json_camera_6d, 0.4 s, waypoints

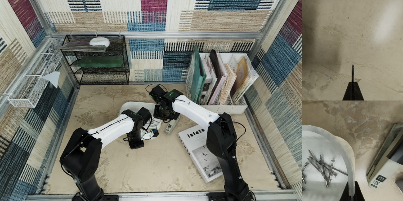R 58 94 933, -9 40 91, 98 21 1, 5. L -78 229 866, -2 63 77, 29 74 -60, 2. Camera 886, 0 -62 -78
{"right": {"position": [0.058, 0.094, 0.933], "rotation": [0.185, -0.892, 0.413, 0.979, 0.206, 0.005], "gripper": 0.005}, "left": {"position": [-0.078, 0.229, 0.866], "rotation": [0.958, -0.211, 0.196, 0.287, 0.744, -0.603], "gripper": 0.002}}

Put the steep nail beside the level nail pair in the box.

{"right": {"position": [0.058, 0.094, 0.933], "rotation": [0.185, -0.892, 0.413, 0.979, 0.206, 0.006], "gripper": 0.000}, "left": {"position": [-0.079, 0.159, 0.800], "rotation": [0.913, -0.369, 0.174, 0.402, 0.735, -0.546], "gripper": 0.000}}
